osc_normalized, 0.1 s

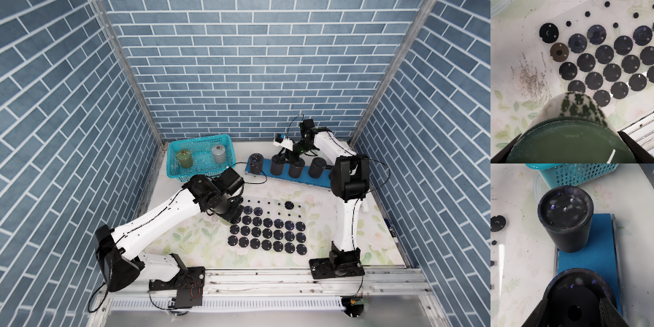R 470 -152 141, 17 67 -72, 96 -28 -4, 44. L 181 101 202, 25 -17 -95, -58 -82 0, 78. Camera -154 53 883, 63 -3 -78, -6 -100 -1

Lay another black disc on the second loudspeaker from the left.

[0.004, 0.001, -0.017, 0.001, -0.004, -0.006, 0.16, 0.000, 0.000, 0.000, 0.000, 0.000, 0.000, -0.48]
